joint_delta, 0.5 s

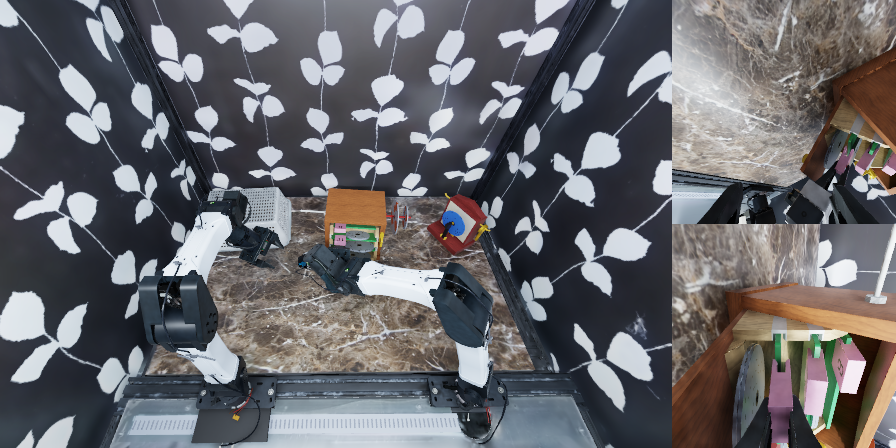R joints 58 113 82 -21 47 -45, 357 35 139, 83 -4 -55, 55 -4 83, 14. L joints 1 95 84 -71 30 -62, 321 224 177, 11 -51 -85, 86 -38 34, 60. Camera -122 56 856, 64 -1 -77, -1 -100 1

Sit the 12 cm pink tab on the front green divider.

R499507504506493499486 L500500500500500500501
